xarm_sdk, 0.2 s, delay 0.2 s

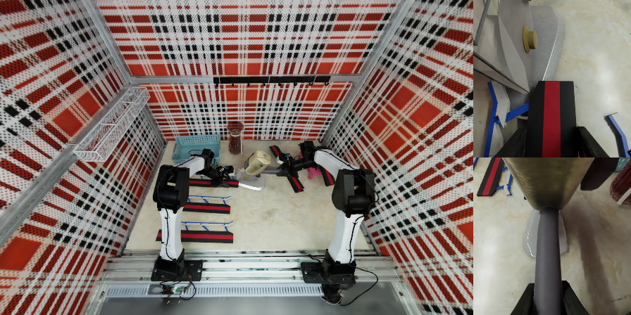R 427 -158 107, 5 78 -63, 100 -7 -1, 24. L 407 117 34, -5 -70 -71, -100 6 1, 49. Camera -43 58 798, 64 1 -77, 1 -100 0
right.set_servo_cartesian([427.0, -158.5, 106.5, -179.2, -51.1, 85.5])
right.set_gripper_position(232)
left.set_servo_cartesian([407.3, 116.8, 34.3, 179.3, -44.5, -92.7])
left.set_gripper_position(479)

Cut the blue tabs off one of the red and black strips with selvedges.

right.set_servo_cartesian([425.9, -155.9, 113.7, -179.3, -51.4, 85.3])
right.set_gripper_position(0)
left.set_servo_cartesian([403.6, 117.2, 30.5, 178.9, -44.5, -92.4])
left.set_gripper_position(374)
